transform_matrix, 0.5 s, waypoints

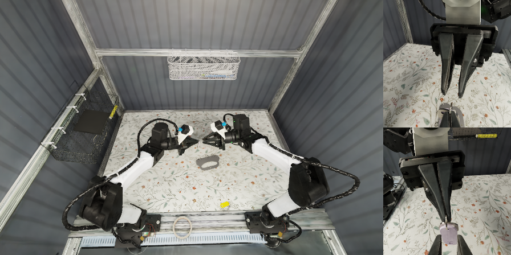R 305 -14 250, 0 98 -20, 100 0 -3, 15. L 300 32 247, 21 -95 -22, -98 -21 -1, 3. Camera -119 67 876, 63 -2 -78, -3 -100 1
right matrix: 0.032 0.999 -0.002 0.305 0.198 -0.004 0.980 -0.014 0.980 -0.032 -0.198 0.250; gripper: 0.015
left matrix: 0.036 -0.977 0.212 0.300 -0.213 -0.215 -0.953 0.032 0.976 -0.011 -0.216 0.247; gripper: 0.003

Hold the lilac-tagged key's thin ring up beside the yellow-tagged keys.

right matrix: 0.015 1.000 0.007 0.308 0.197 -0.010 0.980 -0.011 0.980 -0.013 -0.197 0.249
left matrix: 0.038 -0.977 0.212 0.301 -0.214 -0.215 -0.953 0.032 0.976 -0.009 -0.217 0.246; gripper: 0.000
